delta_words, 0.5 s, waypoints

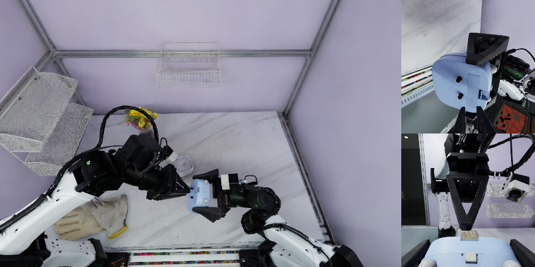R -7 586 253, -96 -27 -1, -1 0 100, 90. L -42 562 247, 75 66 -1, 66 -75 2, 15. Camera 889, 0 78 63, 100 -1 0

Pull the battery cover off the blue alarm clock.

R up 1 tipaway 0 close 40 L right 7 up 3 away 4 tipaway 1 ccw 1 tipright 1 close 1
